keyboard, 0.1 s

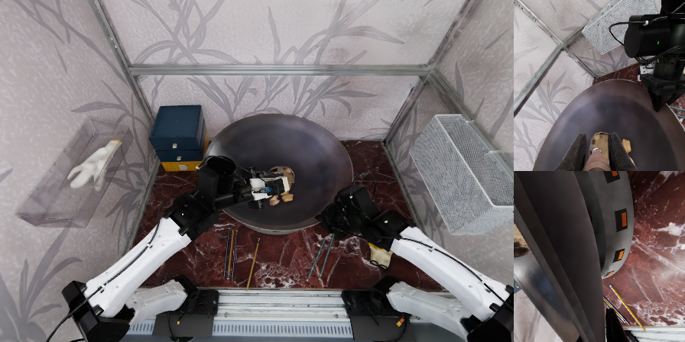R 200 718 341, -46 78 43, 36 61 -71, 6. L 54 507 350, 87 24 44, 21 61 -76, 19. Camera 881, -1 80 60, 100 1 0

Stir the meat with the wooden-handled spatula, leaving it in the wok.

R> x6 L> r1 s13 i2 q1 x19
